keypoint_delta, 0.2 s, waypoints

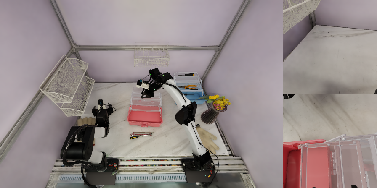R 13 686 541, -66 75 -1, 8 9 99, 37. L -296 748 483, -36 25 90, 93 11 34, 92. Camera 877, 0 78 63, 100 -1 0

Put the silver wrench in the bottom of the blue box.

R493450454517516501519511510 L500500500
